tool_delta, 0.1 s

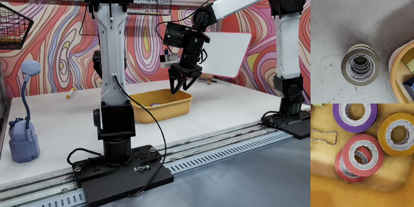R 88 216 796, -22 96 20, 69 0 73, 64. L -150 176 795, -1 95 30, 100 -1 7, 54. Camera 320, 0 32 95, 100 0 0

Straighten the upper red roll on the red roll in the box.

R519501532490479541501 L500500500500500500500
